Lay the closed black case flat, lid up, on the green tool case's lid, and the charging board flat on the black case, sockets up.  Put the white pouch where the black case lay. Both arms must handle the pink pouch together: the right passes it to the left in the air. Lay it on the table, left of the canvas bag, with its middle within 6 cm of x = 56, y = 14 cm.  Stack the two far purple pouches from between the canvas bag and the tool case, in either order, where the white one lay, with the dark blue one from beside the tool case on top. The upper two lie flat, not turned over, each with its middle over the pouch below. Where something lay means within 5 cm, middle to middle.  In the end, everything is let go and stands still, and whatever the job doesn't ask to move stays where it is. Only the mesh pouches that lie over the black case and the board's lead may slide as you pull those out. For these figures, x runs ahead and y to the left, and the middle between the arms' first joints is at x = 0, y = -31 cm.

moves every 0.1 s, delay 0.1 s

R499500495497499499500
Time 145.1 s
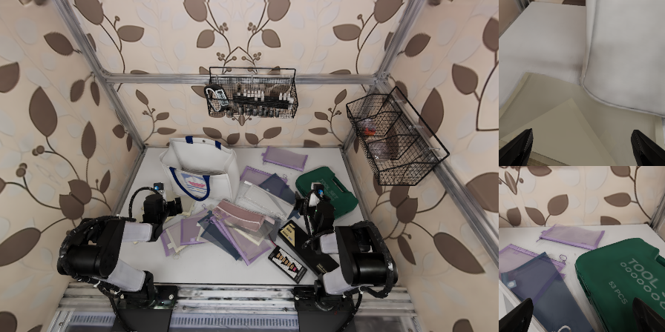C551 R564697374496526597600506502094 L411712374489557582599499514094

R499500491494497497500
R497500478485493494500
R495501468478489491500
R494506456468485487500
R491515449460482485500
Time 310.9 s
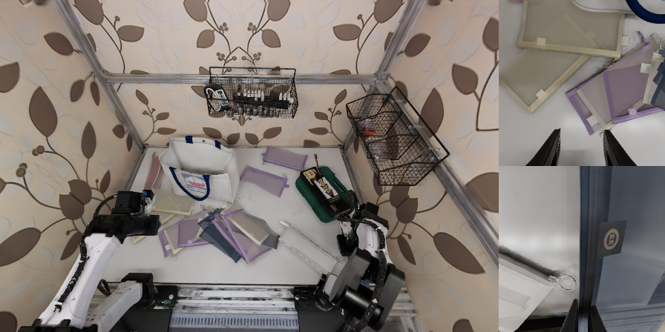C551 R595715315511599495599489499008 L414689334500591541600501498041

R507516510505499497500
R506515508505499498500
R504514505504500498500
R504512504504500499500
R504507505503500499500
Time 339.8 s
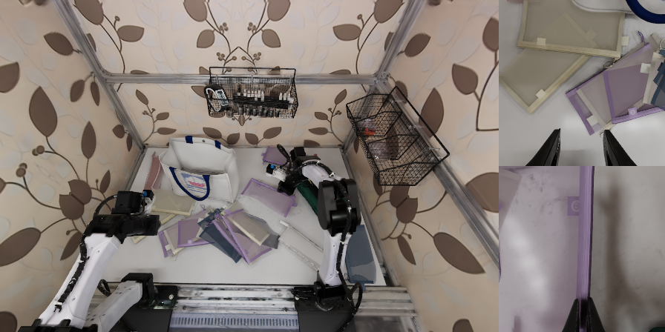C551 R535712384459590513546508588006 L414689334500591541600501498040

R503519506502504498500
R503519505501503498500
R503522504500503497500
R503525502499503497500
R504527501498503497500
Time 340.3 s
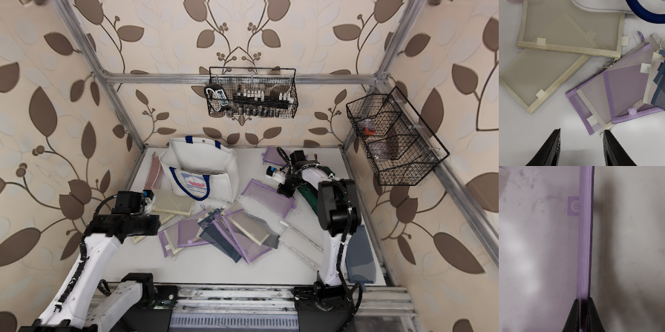C551 R535715386459589517547505588006 L414689334500591541600501498040

R504529499497502497500
R504526499497502497500
R504525498496502497500
R504523498496502497500
R504522498496502497500
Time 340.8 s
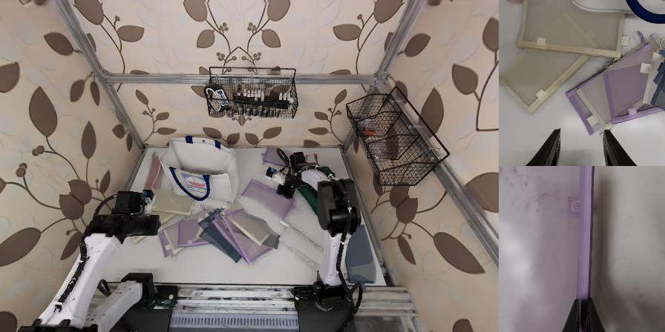C551 R535717386459589519547504588006 L414689334500591541600501498040

R504522497495502497500
R504522496495502497500
R504519496495502497500
R503511497497502498500
R501503500
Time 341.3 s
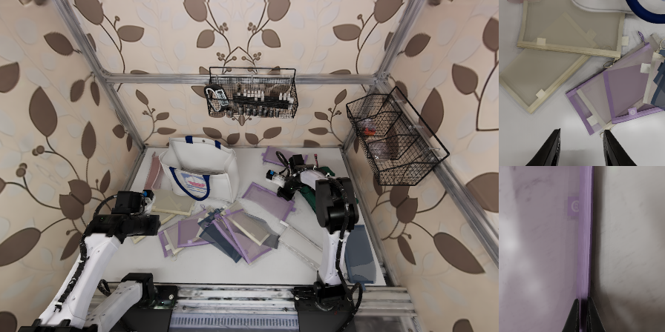C551 R536722385461591515549506587006 L414689334500591541600501498040

hold
hold
hold
hold
R500499500500500500517
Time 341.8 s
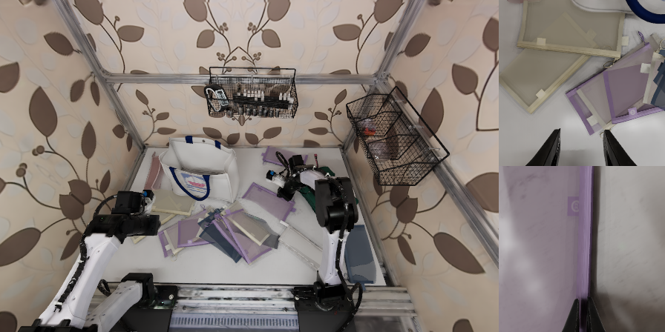C551 R536722385461591516550506587006 L414689334500591541600501498040

R500499500500500500517
R500499500500500500511
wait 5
R500494500
R500489500
R499481501
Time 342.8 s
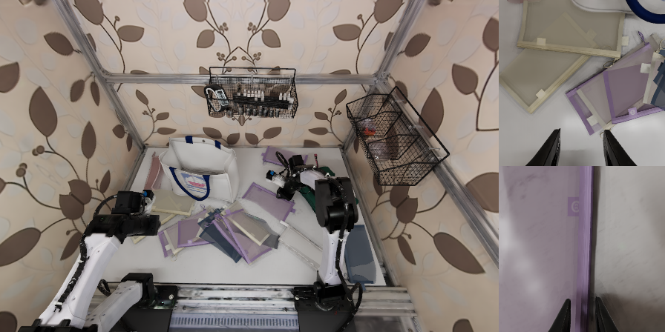C551 R536722385462591515550506587022 L414689334500591541600501498040

R498471504
R495458512503500501500
R493449518505500501500
R495451530509499501500
R498458539512499501500
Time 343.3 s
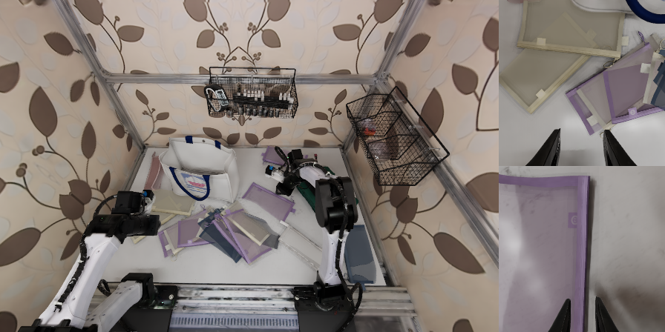C551 R534713390461591517549505587022 L414689334500591541600501498040

R502470547514498500500
R505484552514498500500
R510499553512498499500
R513504553512498499500
R517505552511498499500
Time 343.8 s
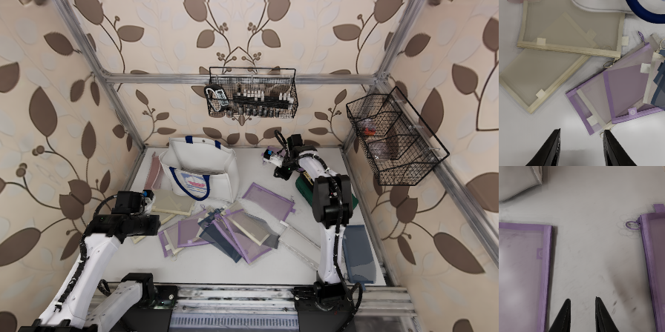C551 R533706408460587529547492588022 L414689334500591541600501498040

R518503550511498500500
R518506545508498500500
R518510538505498500500
R517513531503498501500
R516515525
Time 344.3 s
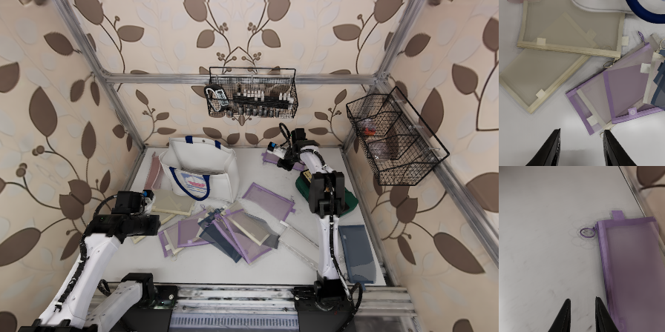C551 R539710425461584537547483587022 L414689334500591541600501498040

R514513520
R513511519
R510508513
R509506509
R506504503
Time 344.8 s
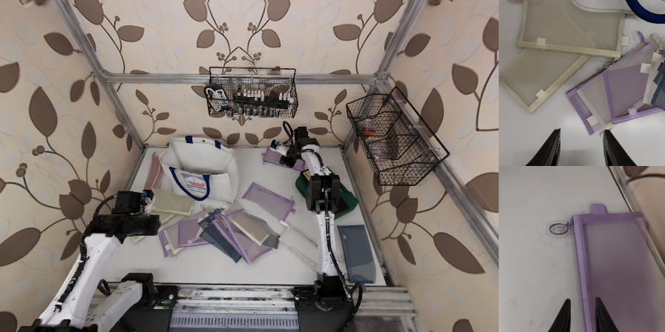C551 R543714432461584538547483587022 L414689334500591541600501498040

R505502501
R504502499
R504501501
R504500502
R504500502
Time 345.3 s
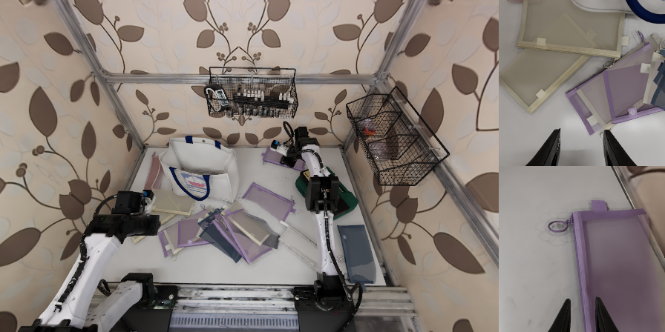C551 R543715432460584537546484587022 L414689334500591541600501498040

R504501502
R503502501
hold
hold
hold
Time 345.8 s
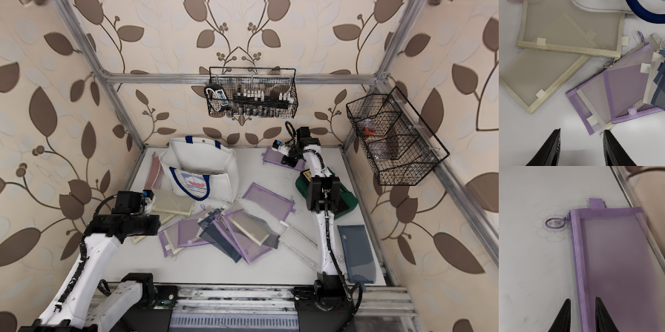C551 R544715433459583537546484587022 L414689334500591541600501498040

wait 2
R500505501
R501510502501500501500
R501515502501499502500
R501519501501499503500
R502515503502499502500
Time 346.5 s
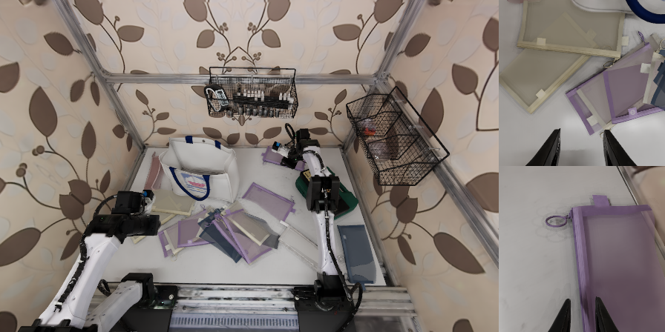C551 R544719432457583536545486588022 L414689334500591541600501498040

R502513504
R502509504503500501500
R500512503
R500510501
R501506500
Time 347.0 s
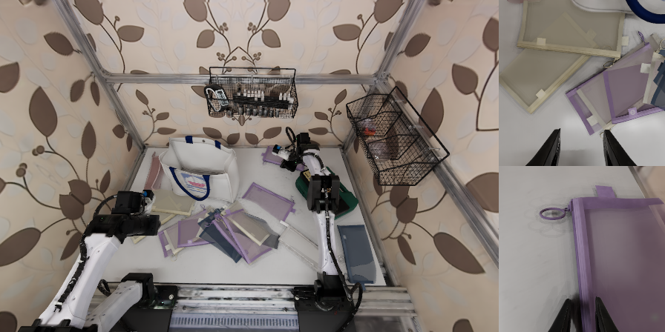C551 R544723434455581538545484588022 L414689334500591541600501498040

R502506498
R502506497
R503506496
R502506496
R503506496498501498500
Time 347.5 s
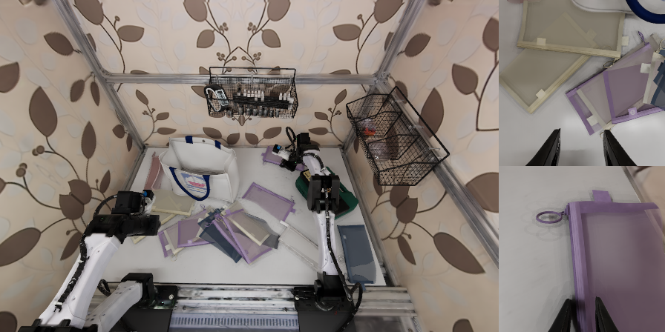C551 R544723434454580539545483588022 L414689334500591541600501498040

R504506495497501498500
R505506496497501497500
R504506496497501497500
R503505496498501498500
R503504496498501498500
R503505497498501498500
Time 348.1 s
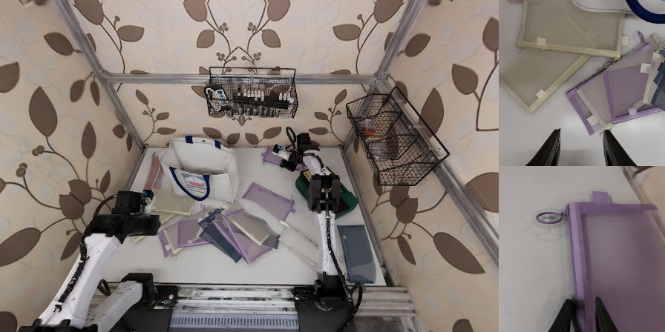C551 R544723434454580539545483588022 L414689334500591541600501498040

R503505497497501498500
R503504497497501498500
R502504497
R500504498
R499504499
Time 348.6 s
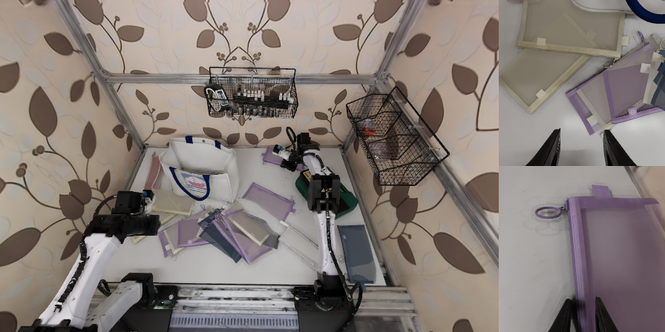C551 R545723434456581538546483587022 L414689334500591541600501498040

R499504499
R499504499500500501484
R499504500500500501484
R499504501500500501492
R499503502
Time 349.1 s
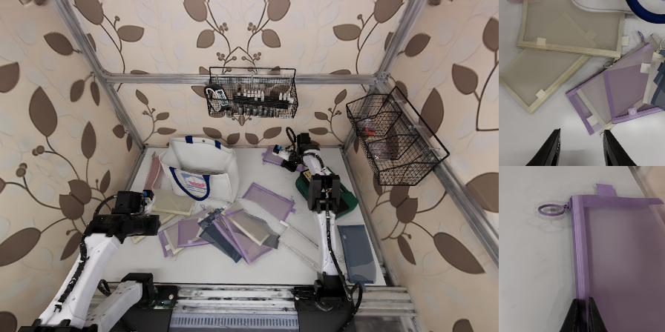C551 R545723433456582537546484588008 L414689334500591541600501498040

R499503502
R499503502
R499503502
R499503502
R499503502
R499503501
R499503500
R499503500
R499503500
R500503500
R500503500
R500503500
R500503500
R500497500
R500490500
R500484500
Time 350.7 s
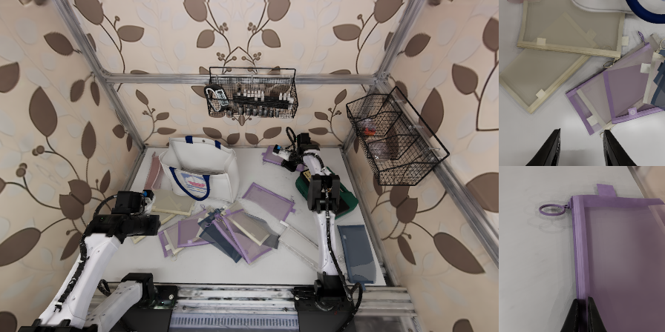C551 R545723433456582538546484588007 L414689334500591541600501498040

R500477500
R500477500
R500477500
R500478501
R499478502503499501500
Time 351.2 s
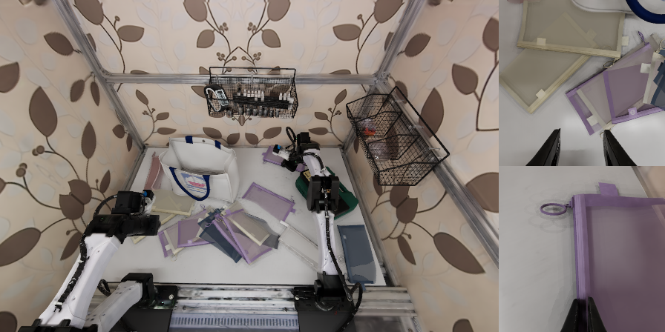C551 R545723433457583536546486588007 L414689334500591541600501498040

R499478502503499501500
R499478502504499501500
R498478504504500501500
R498479505505500501500
R498479504504500501500
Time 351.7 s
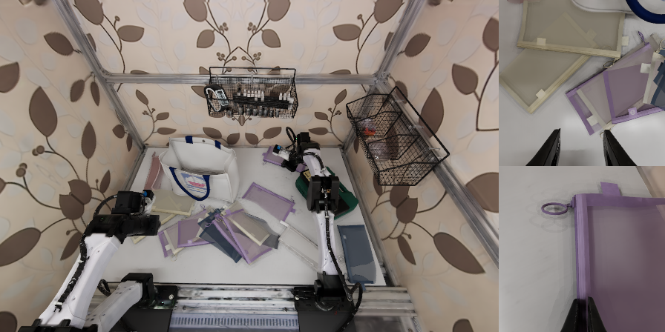C551 R545723432457583534546487588007 L414689334500591541600501498040

R499479504505499501500
R499480504504499501500
R499481505504500501500
R498484505504500501500
R498486506504500501500
R499490505504499501500
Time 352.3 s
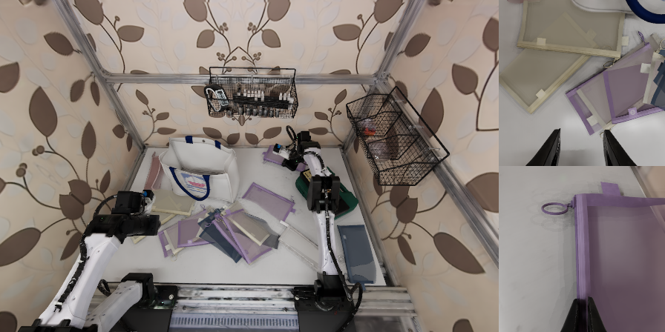C551 R545720432457583535546486588007 L414689334500591541600501498040

R499495504
R499499503
R498501502
R499501501
hold
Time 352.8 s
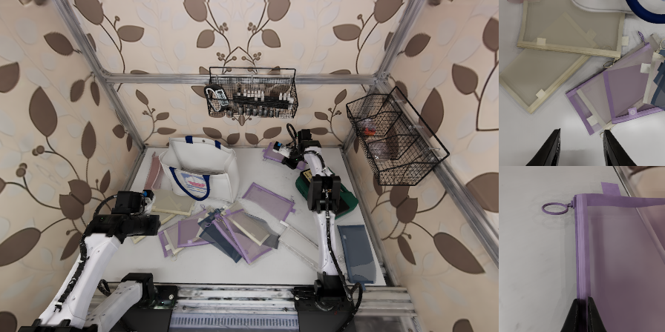C551 R545718433456582537545484588007 L414689334500591541600501498040

R499502500
R500502500
R500503499
R500503500
R500503499
R500503499
R500503499
R498499498501501499500
R496495497503501498500
R493491495503503498500
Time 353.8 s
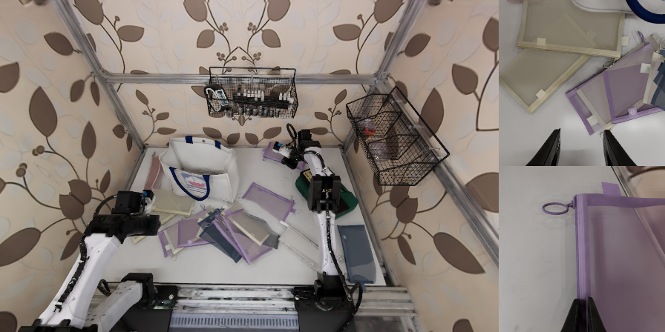C551 R545719432456582537545485588007 L414689334500591541600501498040

R490482498506505498500
R482478498506510498500
R474479494504515498500
R467480490503520499500
R464481488502525499500
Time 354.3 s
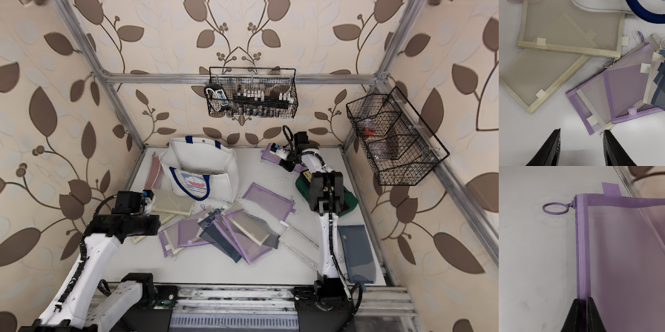C551 R538715427460582542552483583007 L414689334500591541600501498040

R465481486501528500500
R468480488502531500500
R470481487502532500500
R473482486502533500500
R477485480501530500500
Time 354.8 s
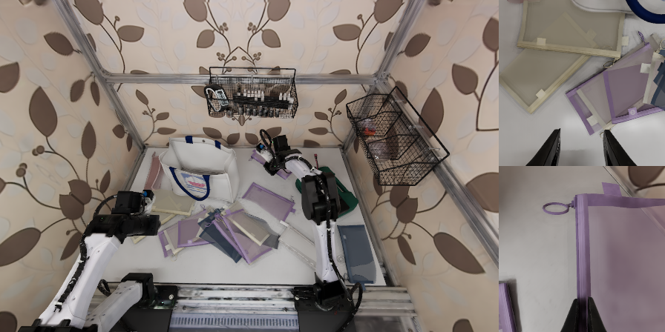C551 R521709418473583550573484566007 L414689334500591541600501498040

R482487474501528500500
R492490467501522500500
R499492464502516500500
R505494462503511499500
R506494463505507499500
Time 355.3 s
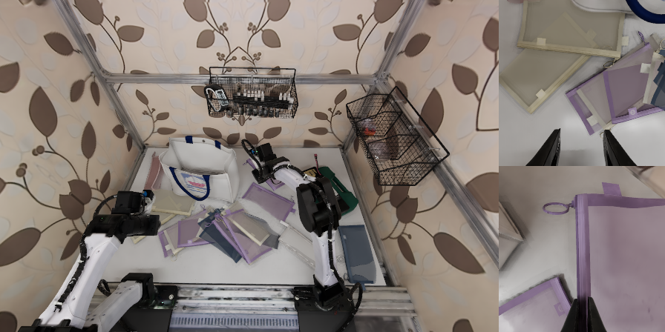C551 R515707402483585551584486552007 L414689334500591541600501498040

R504495463505503499500
R501495464505499500500
R499496466505495500500
R498498466505491500500
R496500466505486500500
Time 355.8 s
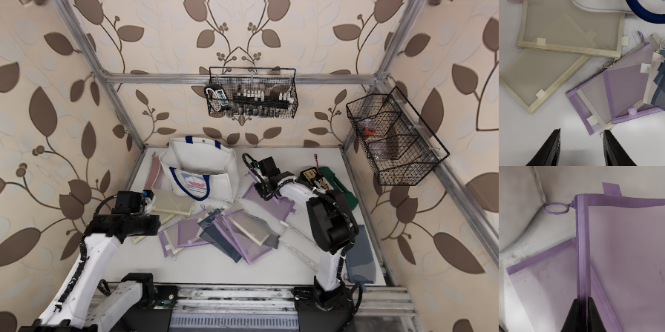C551 R517706385481584551583486555007 L414689334500591541600501498040

R494501466504482500500
R492502468504479500500
R491503468504478500500
R491511474504481500500
R492518479503484500500
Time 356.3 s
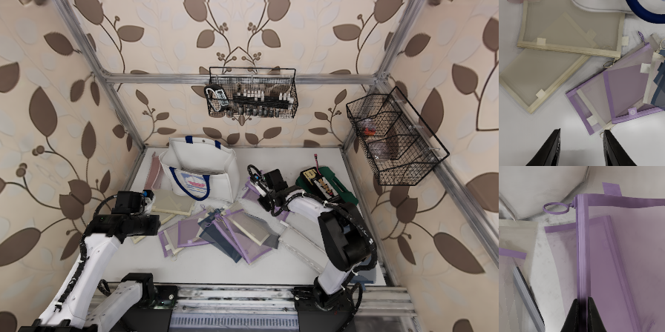C551 R517708371469583547568485571007 L414689334500591541600501498040

R493524490503490499500
R494527496503494499500
R494526501503497500500
R495529501
R496528500
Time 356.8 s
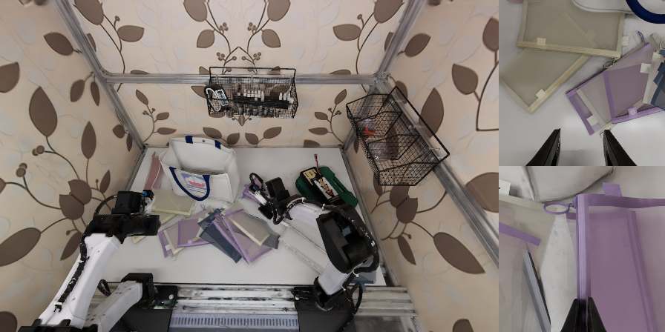C551 R516715368465582546562484577007 L414689334500591541600501498040

R497525500
R497519500
R498515499
R498512499
R499512497
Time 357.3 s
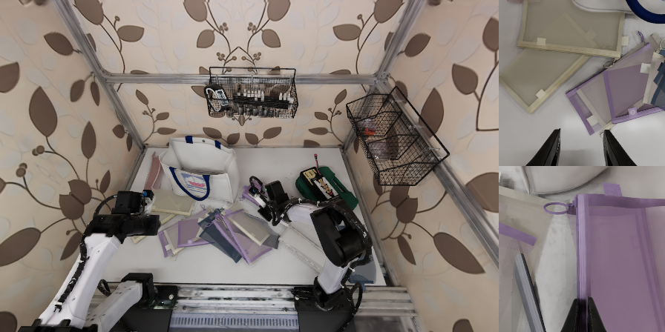C551 R515718369464581547562484576007 L414689334500591541600501498040

R500513496499499497500
R500512496498499497500
R501508498
R502503500
R502500501
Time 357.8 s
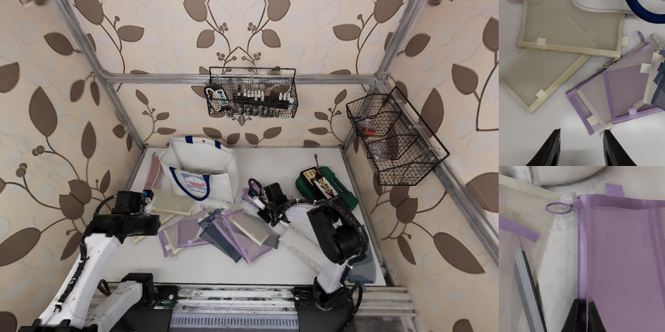C551 R515722368464582545561484578007 L414689334500591541600501498040

R501499501
hold
hold
hold
hold
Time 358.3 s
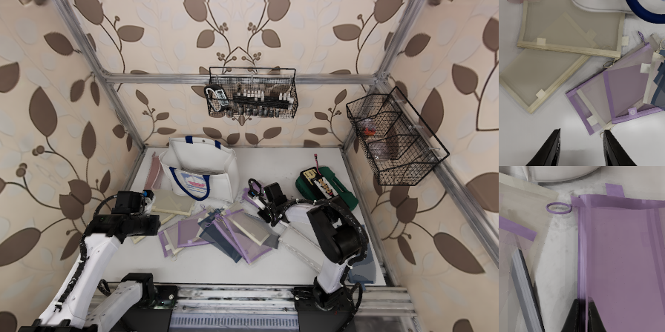C551 R515722368465582545561483577007 L414689334500591541600501498040

R500499501500501501518
R500499500500500501518
R500499500500500501512
hold
hold
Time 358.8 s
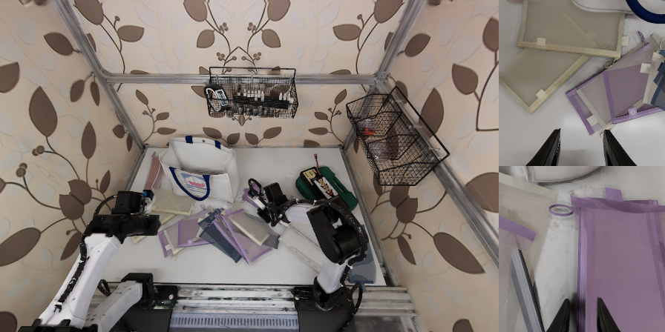C551 R515721368465582545561483577024 L414689334500591541600501498040

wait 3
R500493500
R500486500
R500469500
R500452501
R507441496500504500500
R515440488498507499500
R533462470492514497500
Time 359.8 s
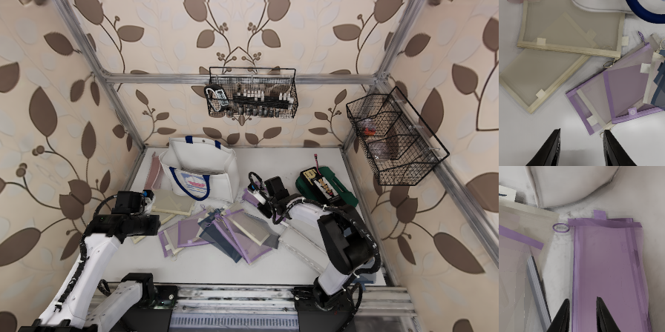C551 R515706368464580548562482576024 L414689334500591541600501498040

R547482459487520495500
R556497451484524494500
R562506447483526493500
R563507446483526493500
R561504447484527493500
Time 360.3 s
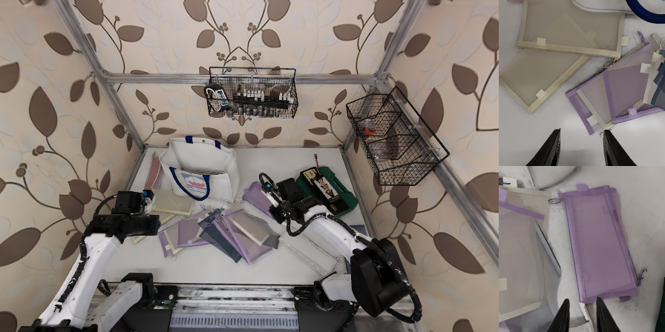C551 R532698352476586545578489562024 L414689334500591541600501498040

R560503447484527493500
R560504446484526493500
R563507447483526493500
R563508449483525493500
R563510452483524494500
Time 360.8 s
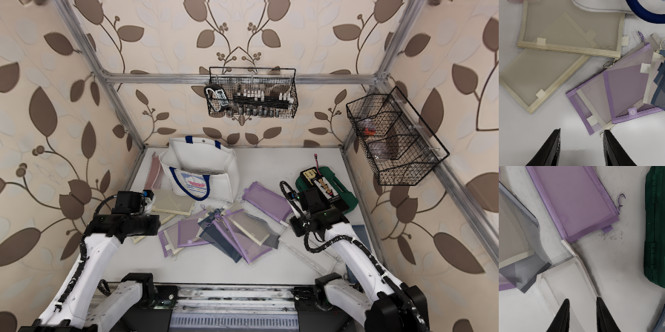C551 R554697337493592538593493535024 L414689334500591541600501498040

R562511455483522494500
R560512459483520495500
R557512463484516495500
R555513466485514496500
R553514469485512497500
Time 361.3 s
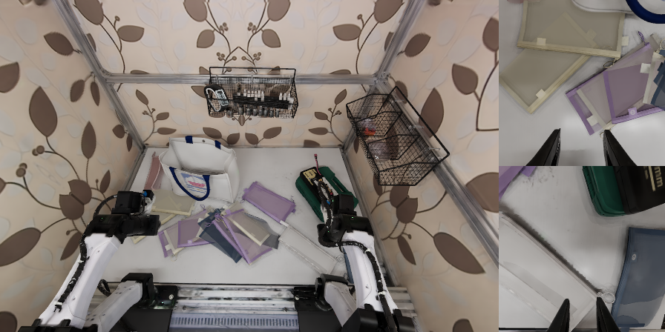C551 R580699325509597524600490501024 L414689334500591541600501498040

R547520473486510498500
R542524476487508499500
R528531484491504498500
R517537490494501498500
R507535495497498498500
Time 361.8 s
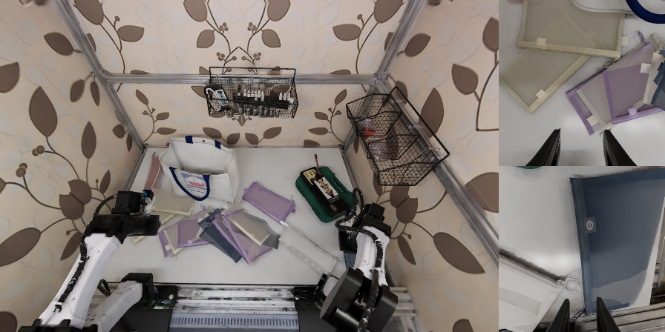C551 R594710318512599510599489488024 L414689334500591541600501498040

R505528498498499498500
R506515500
R506507500
R504502498
R502502495
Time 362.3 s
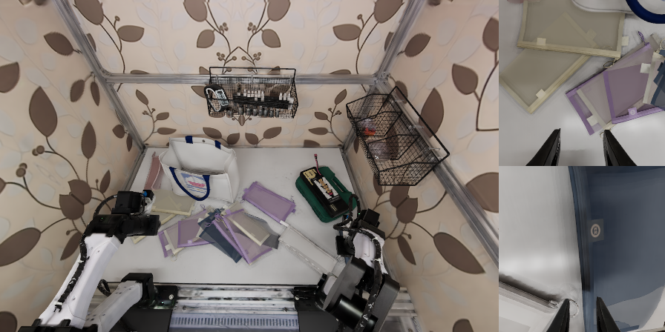C551 R595717319513598512599488489024 L414689334500591541600501498040

R500503493497500500500
R500503492496500500500
R499503492496500500500
R499502494497500500500
R499501495
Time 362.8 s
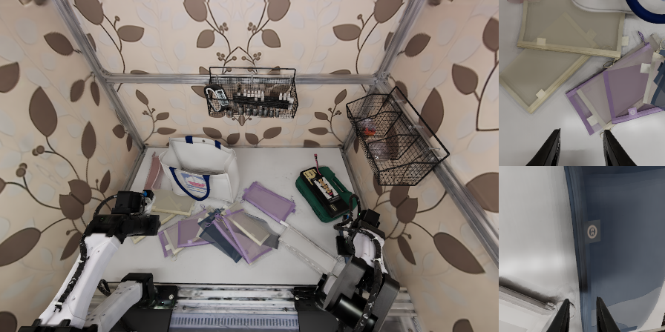C551 R596717318514598510599487489024 L414689334500591541600501498040

R499501497
R499500498
R498500499
hold
hold
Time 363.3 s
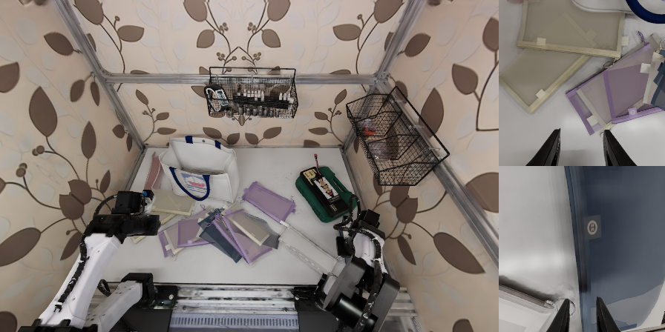C551 R596717317514599509599487489024 L414689334500591541600501498040

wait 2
R501503503500497500500
R502507505500493500500
R502513505500493500500
R503516506501493500500
R504515507502496499500
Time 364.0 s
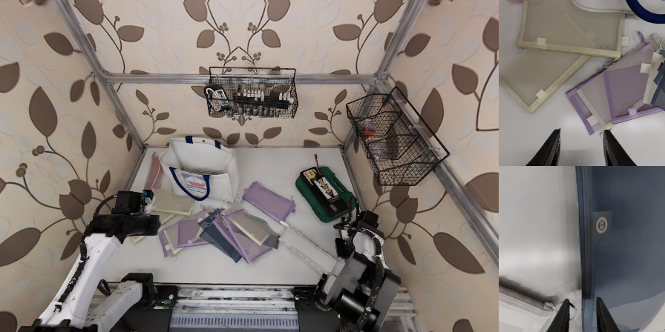C551 R595721316512599506599489495024 L414689334500591541600501498040

R505514508503497499500
R505508509504498498500
R504504508504499498500
R504503508504499498500
R504503508504499498500
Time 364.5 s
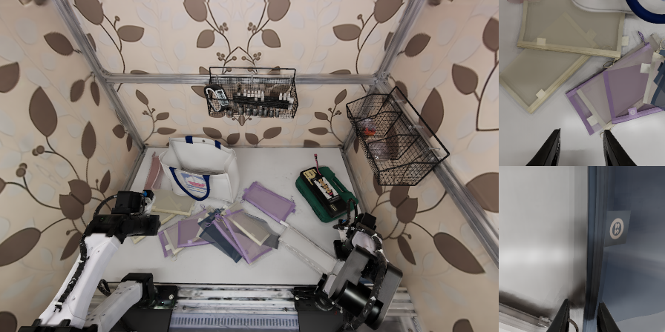C551 R595724317511599506599489497024 L414689334500591541600501498040

R504503508504499498500
R504503508504499498500
R504503508504499498500
R504503508504499498500
R504503508504500498500
R504503508504500498500
R504503508504500498500
R504503508504500498500
R504503508504500498500
R504503508504500498482
R505503508504500498482
R504501507503500499491
R502501506503499500500
R502501506503499500500
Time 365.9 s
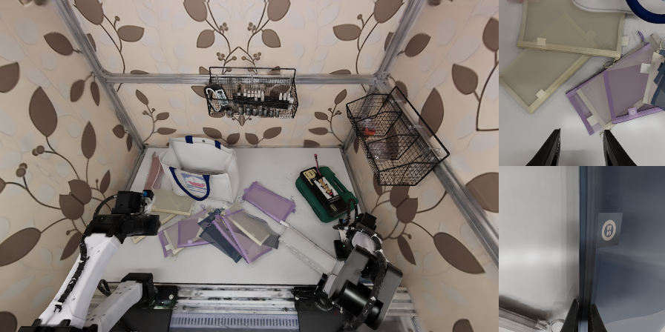C551 R596724317513599507599488497008 L414689334500591541600501498040

R502501506503499500500
R502501506
R502501506
R501501506
R501501506
R501501506
R501501505
R501501505
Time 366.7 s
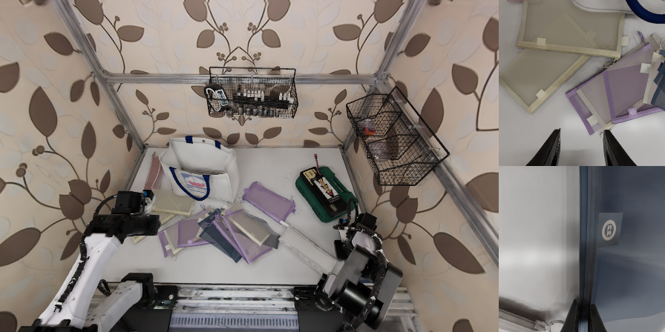C551 R596724317513599507599487497007 L414689334500591541600501498040

R500501504
R500501504
R500501504
R500501504
R500501504
R500501504
R500501504
R500501504
R500501504
R499501503
R500495503
R500489503
R499475503
R499461503
R501443503
